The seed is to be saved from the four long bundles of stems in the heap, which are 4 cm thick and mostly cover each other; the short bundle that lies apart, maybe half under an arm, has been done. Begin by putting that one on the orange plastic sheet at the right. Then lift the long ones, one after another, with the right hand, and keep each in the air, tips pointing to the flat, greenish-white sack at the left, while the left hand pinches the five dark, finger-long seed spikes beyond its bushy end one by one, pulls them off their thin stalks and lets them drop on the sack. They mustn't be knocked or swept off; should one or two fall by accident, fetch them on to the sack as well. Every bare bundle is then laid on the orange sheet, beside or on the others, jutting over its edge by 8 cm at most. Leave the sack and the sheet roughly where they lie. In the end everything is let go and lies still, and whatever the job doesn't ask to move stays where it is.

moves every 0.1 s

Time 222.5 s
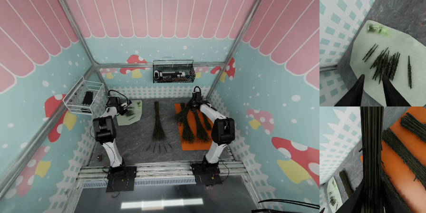C551 R576687406494579561575544451036 L423702407517577561561540432039

R515517473491475491490
R514516474492474492490
R517517473493473492490
R512516475494476495490
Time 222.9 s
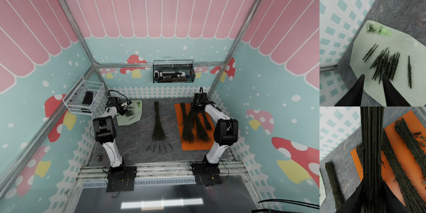C551 R585690401491583555587533464036 L423702407517577561561540432039

R518516474494477495490
R519516474495474495490
R514515475496476496490
R517517474496475497490
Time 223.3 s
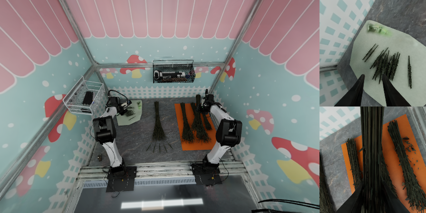C551 R596693396490586550594525477037 L423702407517577561561540432039

R518518473496473498490
R514517475497475500490
R503526480497480502490
R488533485496485503490
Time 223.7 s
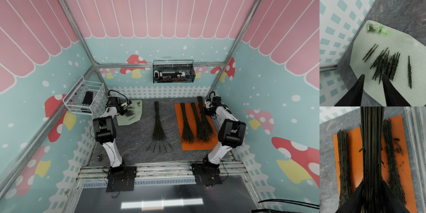C551 R605696392487587547598520491037 L423702407517577561561540432039

R480533489497488505490
R480531495498491505490
R482529497499493505490
R483529498498494505490
